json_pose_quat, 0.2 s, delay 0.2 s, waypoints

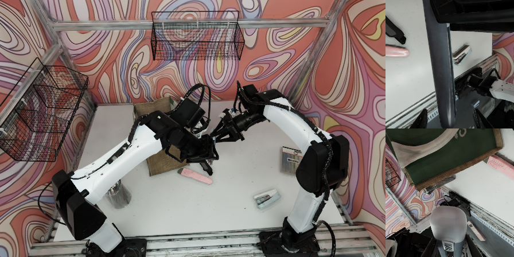R 313 -57 242, -17 83 -52, -26 -55 -79, 29. L 220 -26 255, 1 -60 -80, -18 -79 59, 49. Camera -110 46 827, 62 -3 -78, -5 -100 0
{"right": {"position": [0.313, -0.057, 0.242], "rotation": [0.468, -0.870, 0.074, 0.136], "gripper": 0.029}, "left": {"position": [0.220, -0.026, 0.255], "rotation": [0.315, 0.945, -0.085, 0.032], "gripper": 0.049}}

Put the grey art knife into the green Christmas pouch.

{"right": {"rotation": [0.466, -0.871, 0.075, 0.135], "gripper": 0.019}, "left": {"position": [0.229, -0.033, 0.240], "rotation": [0.303, 0.949, -0.075, 0.041], "gripper": 0.050}}
